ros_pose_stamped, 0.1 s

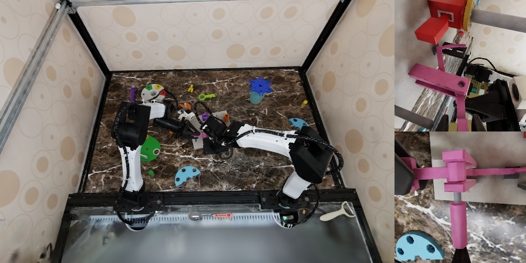R 213 2 74, 18 30 -94, 18 -95 -27, 0. L 281 57 82, -31 -91 -26, 8 -29 95, 24. Camera -150 43 923, 47 1 -88, -2 -100 -2
right_pose: {position: {x: 0.2125, y: 0.0022, z: 0.0738}, orientation: {x: -0.981, y: -0.075, z: -0.101, w: 0.147}}
right_gripper: {position: 0.0000}
left_pose: {position: {x: 0.2809, y: 0.0575, z: 0.0824}, orientation: {x: 0.790, y: -0.064, z: -0.150, w: 0.591}}
left_gripper: {position: 0.0242}

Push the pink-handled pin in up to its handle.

right_pose: {position: {x: 0.2173, y: 0.0039, z: 0.0745}, orientation: {x: -0.981, y: -0.075, z: -0.101, w: 0.147}}
left_pose: {position: {x: 0.2809, y: 0.0575, z: 0.0824}, orientation: {x: 0.791, y: -0.064, z: -0.150, w: 0.590}}
left_gripper: {position: 0.0244}
